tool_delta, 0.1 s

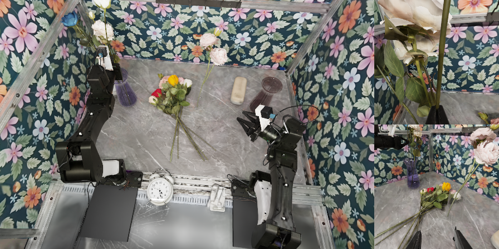R 225 668 384, -73 11 67, 68 0 74, 35. L -313 620 636, -5 5 100, 100 8 4, 4. Camera 946, 1 89 46, 100 -1 0

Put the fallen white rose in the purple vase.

R500500500500500500499 L473509506502504504496
